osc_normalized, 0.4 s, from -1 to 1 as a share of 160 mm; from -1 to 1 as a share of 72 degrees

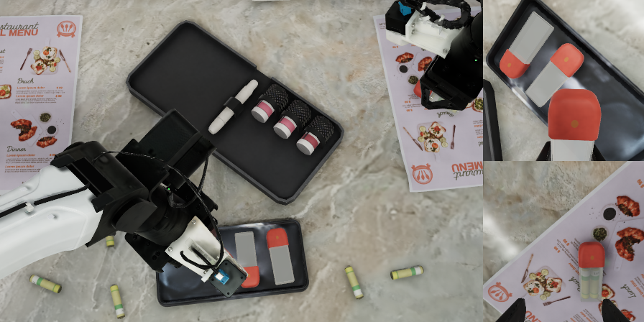R 411 -281 81, 5 14 -99, 83 -56 -4, 57. L 197 44 69, -3 -37 -93, -72 66 -24, 25. Camera 3 -4 850, 36 0 -93, 0 -100 0

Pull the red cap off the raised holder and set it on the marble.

[-0.371, 0.447, 0.279, 0.371, -0.167, -0.105, -0.24, 0.034, -0.014, 0.137, -0.284, 0.209, 0.304, 1.00]
